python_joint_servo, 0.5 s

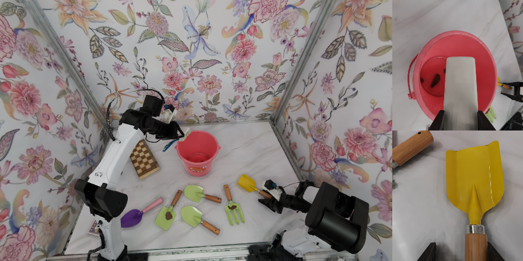R joints -39 92 32 -34 -51 -94, 228 -325 13, 46 63 -63, 80 -60 -1, 50. L joints -22 117 131 -71 25 -15, 421 58 280, 32 -57 -76, -34 -82 47, 33. Camera -58 -13 822, 68 -1 -73, -5 -100 -3
right.servo_j([-0.685, 1.609, 0.552, -0.590, -0.882, -1.649])
right.gripper.move(0.050)
left.servo_j([-0.384, 2.041, 2.295, -1.244, 0.429, -0.257])
left.gripper.move(0.033)

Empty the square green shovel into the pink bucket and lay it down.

right.servo_j([-0.450, 1.315, 0.697, -0.987, -0.824, -1.631])
left.servo_j([-0.192, 2.053, 2.318, -1.256, 0.429, -0.256])
left.gripper.move(0.000)
